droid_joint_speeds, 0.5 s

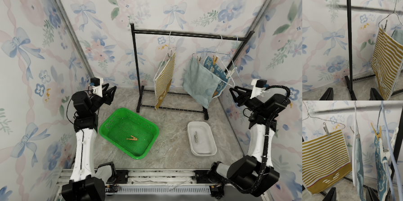R joints -37 69 65 3 -63 6, 354 -383 409, 90 44 -2, 43 -89 -12, 37. L joints 14 62 62 0 39 -1, 361 286 413, 90 -43 -1, -43 -90 1, 43. Camera -119 76 893, 63 -1 -78, 0 -100 1

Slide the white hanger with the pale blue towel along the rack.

[0.10, 0.06, 0.04, 0.01, 0.10, 0.00, 0.62, 0.00, 0.00, 0.00, 0.00, 0.00, 0.00, 0.53]
